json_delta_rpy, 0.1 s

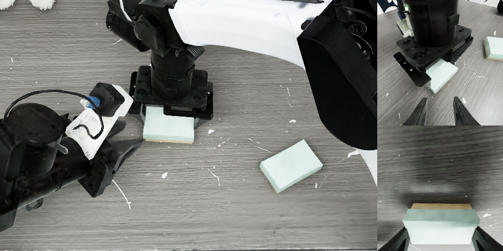R 253 31 32, -10 4 -99, -6 -100 -4, 79. L 195 92 89, 59 -64 -49, -74 -67 0, 32. Camera -122 14 733, 46 -2 -89, 0 -100 2

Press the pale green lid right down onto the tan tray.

{"right": {"position": {"x": -0.3, "y": 0.0, "z": -0.7}, "rotation": {"roll": -0.4, "pitch": -0.4, "yaw": -0.1}, "grip": 0.84}}
